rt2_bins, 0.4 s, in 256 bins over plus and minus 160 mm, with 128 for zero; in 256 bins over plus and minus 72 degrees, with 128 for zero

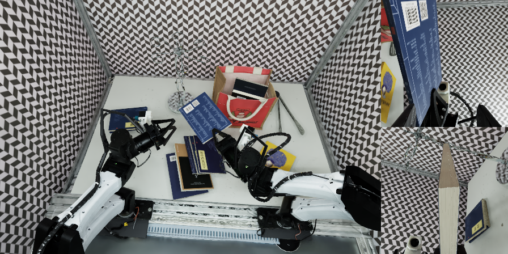R 236 -22 228, 84 55 -1, 15 -25 -96, 8. L 238 135 257, 61 -79 5, -6 1 100, 46. Camera -170 45 867, 55 3 -83, 6 -100 0

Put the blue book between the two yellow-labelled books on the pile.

0 141 147 109 58 88 149 255 137 172 140 127 122 148 130
